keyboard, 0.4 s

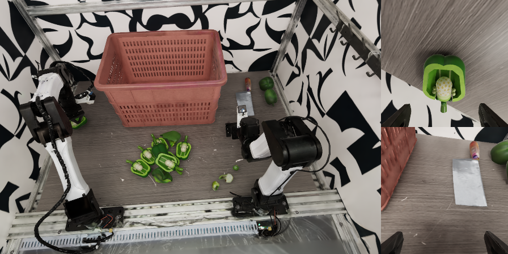R 211 783 562, 1 46 89, 99 -13 6, 94. L -558 767 597, -20 98 -5, 68 10 -73, 80. Camera 841, -1 82 57, 100 2 0

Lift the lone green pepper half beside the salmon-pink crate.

L> a3 f9 s2 k1 j2 x1
